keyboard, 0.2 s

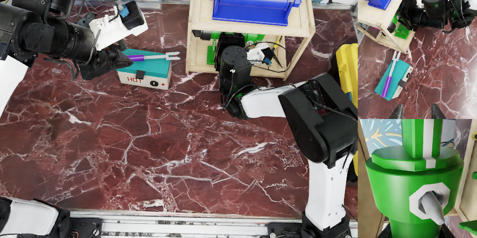R 140 687 565, 4 11 99, -4 99 -11, 40. L -103 499 356, 57 75 32, 32 16 -93, 32. Camera 822, 1 91 41, 100 -1 0

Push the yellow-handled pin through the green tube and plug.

R> a1 r1 x40
